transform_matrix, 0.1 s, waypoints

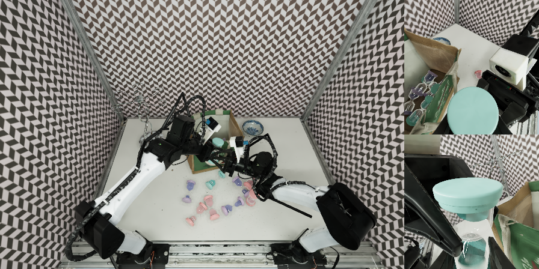R 292 22 257, 34 94 9, 89 -29 -36, 35. L 304 15 296, 34 -78 -53, -85 -49 18, 39. Camera -112 62 883, 63 1 -77, 0 -100 -1
right matrix: 0.306 0.888 0.343 0.292 -0.203 -0.291 0.935 0.022 0.930 -0.356 0.091 0.257; gripper: 0.035
left matrix: 0.404 -0.850 0.339 0.304 -0.386 -0.493 -0.780 0.015 0.830 0.184 -0.527 0.296; gripper: 0.039

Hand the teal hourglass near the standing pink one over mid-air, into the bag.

right matrix: 0.303 0.890 0.341 0.292 -0.205 -0.288 0.935 0.022 0.931 -0.353 0.095 0.257; gripper: 0.018
left matrix: 0.407 -0.847 0.341 0.306 -0.376 -0.496 -0.783 0.015 0.832 0.191 -0.521 0.297; gripper: 0.018
